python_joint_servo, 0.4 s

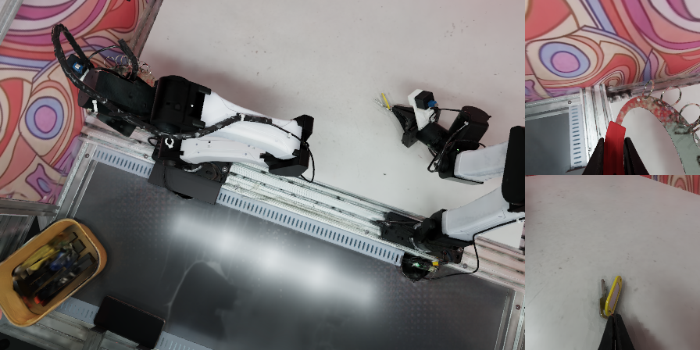R joints 7 103 16 49 -45 -28, 292 -154 27, 49 76 -43, 84 -54 0, 2. L joints 101 20 50 -72 18 14, 33 439 236, 16 74 -65, 98 -20 1, 18. Camera -113 76 882, 15 5 -99, 33 -95 0
right.servo_j([0.122, 1.797, 0.285, 0.852, -0.787, -0.482])
right.gripper.move(0.002)
left.servo_j([1.767, 0.345, 0.869, -1.265, 0.317, 0.245])
left.gripper.move(0.018)

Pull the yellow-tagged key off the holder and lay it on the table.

right.servo_j([0.127, 1.798, 0.288, 0.855, -0.787, -0.483])
right.gripper.move(0.000)
left.servo_j([2.227, 0.383, 0.893, -1.280, 0.395, 0.342])
left.gripper.move(0.000)
